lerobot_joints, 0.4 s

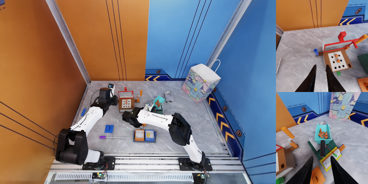R joints 63 127 104 -81 59 106, 309 -25 149, 71 -50 -49, -59 -81 -2, 42. L joints -8 81 55 -12 1 0, 408 243 182, 77 -12 -62, -15 -99 0, 24. Camera -124 54 879, 64 1 -76, 1 -100 0
{"right_j1.pos": 62.8, "right_j2.pos": 126.5, "right_j3.pos": 103.9, "right_j4.pos": -80.5, "right_j5.pos": 59.0, "right_j6.pos": 106.3, "right_grip.pos": 46, "left_j1.pos": -8.5, "left_j2.pos": 81.2, "left_j3.pos": 54.5, "left_j4.pos": -11.9, "left_j5.pos": 0.9, "left_j6.pos": 0.2, "left_grip.pos": 26}

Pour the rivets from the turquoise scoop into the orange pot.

{"right_j1.pos": 62.3, "right_j2.pos": 127.5, "right_j3.pos": 103.9, "right_j4.pos": -80.6, "right_j5.pos": 58.4, "right_j6.pos": 106.0, "right_grip.pos": 47, "left_j1.pos": -8.5, "left_j2.pos": 81.2, "left_j3.pos": 54.5, "left_j4.pos": -11.9, "left_j5.pos": 0.9, "left_j6.pos": 0.2, "left_grip.pos": 27}
